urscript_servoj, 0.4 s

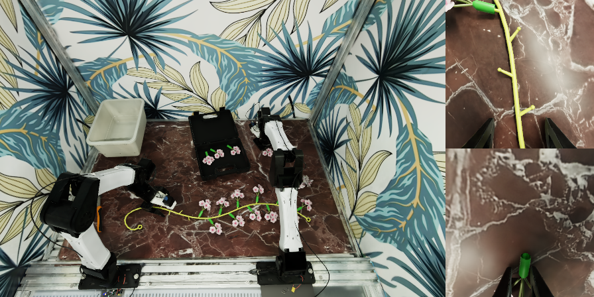R joints 2 149 136 -64 9 -29, 551 -306 16, 21 -14 -97, 48 -85 22, 21. L joints -15 104 56 -48 33 102, 239 145 15, -24 -50 -83, -91 42 0, 55. Camera -99 -74 880, 60 -2 -80, -2 -100 1
servoj([0.0353, 2.5973, 2.3725, -1.1222, 0.1485, -0.5096]) # right
rq_move(198) # right
servoj([-0.2649, 1.8170, 0.9848, -0.8338, 0.5789, 1.7730]) # left
rq_move(106) # left

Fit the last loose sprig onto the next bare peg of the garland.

servoj([0.0392, 2.6047, 2.3800, -1.0829, 0.1634, -0.4916]) # right
rq_move(201) # right
rq_move(104) # left
